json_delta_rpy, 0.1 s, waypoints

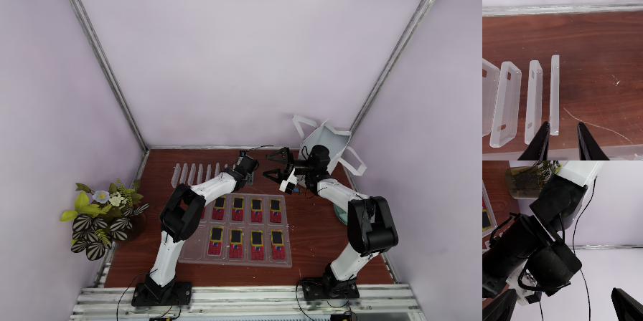R 364 -82 290, 5 100 -1, 2 1 100, 94. L 462 3 102, 67 -11 -73, -13 -99 4, 28. Camera -127 56 903, 65 -5 -76, -4 -100 3

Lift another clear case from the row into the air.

{"right": {"position": {"x": -0.6, "y": -0.5, "z": 0.0}, "rotation": {"roll": -0.1, "pitch": -0.2, "yaw": -0.2}}, "left": {"position": {"x": 6.4, "y": 3.7, "z": -4.1}, "rotation": {"roll": -0.5, "pitch": -0.5, "yaw": 0.0}, "grip": 0.29}}
